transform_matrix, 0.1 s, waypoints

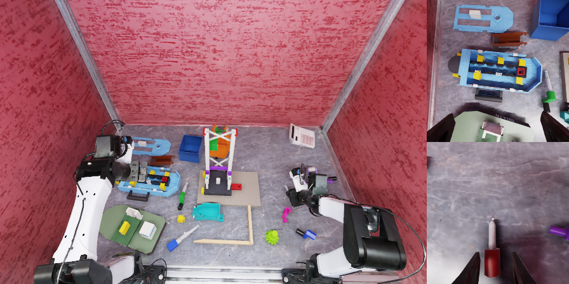R 328 -308 26, 58 14 -80, 26 -96 2, 36. L 298 334 229, 53 0 -85, 1 -100 0, 97. Camera -122 37 898, 65 1 -76, 2 -100 1
right matrix: 0.770 0.263 0.581 0.328 0.221 -0.965 0.145 -0.308 0.599 0.017 -0.801 0.026; gripper: 0.036
left matrix: 0.846 0.006 0.533 0.298 0.004 -1.000 0.004 0.334 0.533 -0.001 -0.846 0.229; gripper: 0.097

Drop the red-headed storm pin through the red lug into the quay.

right matrix: 0.786 0.268 0.557 0.322 0.216 -0.964 0.158 -0.305 0.579 -0.004 -0.815 0.017
left matrix: 0.849 0.008 0.529 0.298 0.005 -1.000 0.007 0.334 0.529 -0.003 -0.849 0.228
